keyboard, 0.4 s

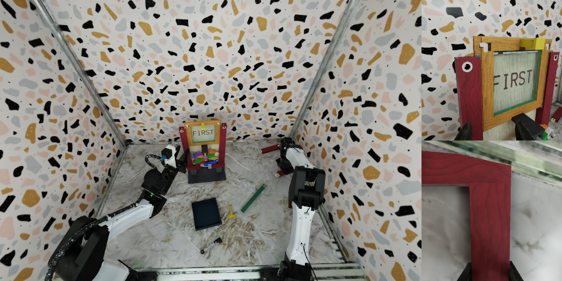R 421 847 537, 29 95 11, 33 0 -94, 30. L -134 553 466, 40 -21 89, 91 -2 -41, 40. Camera 865, -2 73 68, 100 2 0

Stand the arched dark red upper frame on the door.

R> a27 r78 s20 i7 q10 l3 x12
